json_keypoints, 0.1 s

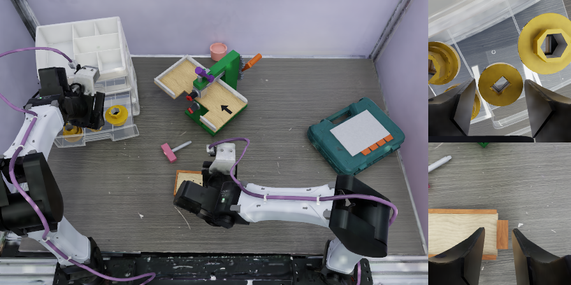R 227 -20 116, 86 -7 -50, -7 -100 2, 32. L 408 345 123, 59 -15 -79, -25 -97 0, 57. Camera -153 4 980, 49 -1 -87, -1 -100 0
{"right": {"points": [123.4, -11.5, 176.5, 228.7, 5.8, 115.8, 225.0, -45.8, 116.7]}, "left": {"points": [337.6, 363.1, 217.7, 398.8, 307.8, 122.4, 418.2, 382.3, 122.7]}}

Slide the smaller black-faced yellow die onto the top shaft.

{"right": {"points": [123.3, -11.5, 176.4, 228.7, 5.6, 115.8, 224.9, -45.7, 116.7]}, "left": {"points": [339.3, 362.0, 216.6, 403.0, 316.0, 121.4, 417.6, 372.1, 121.7]}}
